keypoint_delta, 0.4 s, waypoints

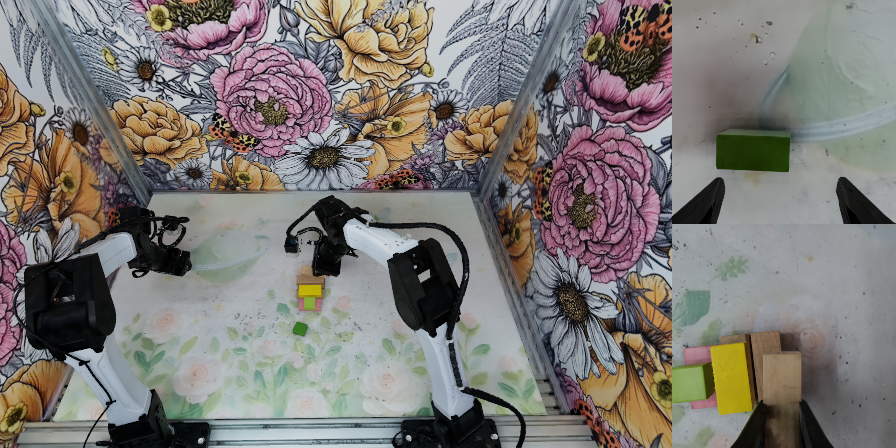R -47 817 531, -40 91 8, 9 -4 99, 24. L -442 827 552, 5 92 39, 99 2 -16, 82. Camera 884, 0 76 65, 100 0 0

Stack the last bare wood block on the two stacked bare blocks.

R490499498499496511491499464 L482500512507495507499494514
